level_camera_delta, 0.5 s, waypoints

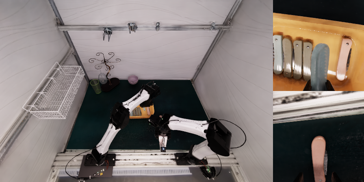R 185 826 252, 8 99 -7, -99 9 14, 37. L 63 781 494, -13 97 21, 98 9 17, 18. Camera 879, 0 77 64, 100 0 0

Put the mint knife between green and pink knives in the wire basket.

R500500500500500500501 L497484500502500499496
